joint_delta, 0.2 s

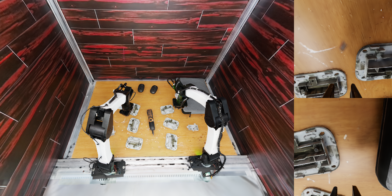R joints 16 115 89 -60 1 21, 375 -195 62, 4 2 -100, -8 -100 -2, 19. L joints -19 109 82 -59 1 -83, 346 189 64, 4 -2 -100, 90 -44 4, 18. Camera -109 90 862, 60 -5 -80, -7 -100 1

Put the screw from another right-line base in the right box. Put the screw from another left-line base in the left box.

R521577619453502452499 L468568591471498442501
